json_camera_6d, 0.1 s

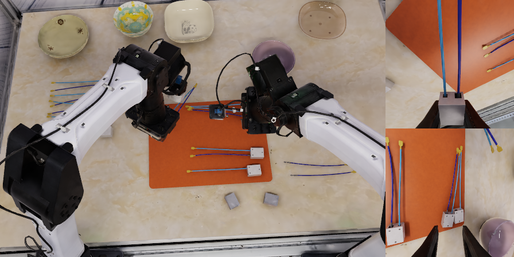R 126 -39 825, -26 1 96, -4 -100 0, 33. L -83 12 808, 3 49 87, 84 46 -29, 24. Camera 853, -4 -37 -93
{"right": {"position": [0.126, -0.039, 0.825], "rotation": [-0.964, 0.039, -0.263, -0.039, -0.999, -0.002], "gripper": 0.033}, "left": {"position": [-0.083, 0.012, 0.808], "rotation": [0.541, -0.740, 0.400, 0.841, 0.459, -0.287], "gripper": 0.024}}

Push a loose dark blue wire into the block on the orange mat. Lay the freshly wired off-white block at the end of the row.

{"right": {"position": [0.151, -0.030, 0.853], "rotation": [-0.992, -0.065, -0.104, 0.040, -0.973, 0.229], "gripper": 0.034}, "left": {"position": [-0.097, 0.012, 0.810], "rotation": [0.295, -0.856, 0.425, 0.955, 0.246, -0.169], "gripper": 0.000}}
